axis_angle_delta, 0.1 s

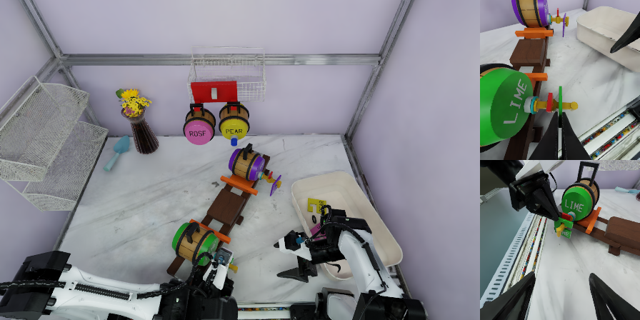R 126 -172 137, 0 87 -50, 100 0 0, 74. L 104 -14 123, 72 -35 -59, -46 -89 -2, 5. Camera -126 -55 884, 64 -1 -77, -2 -100 0

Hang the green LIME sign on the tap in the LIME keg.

right rotation: 0.02 1.00 0.04 0.1; gripper: 7.5
left position: 0.0 -0.6 -0.4; rotation: -0.57 0.42 -0.70 1.1; gripper: 0.0
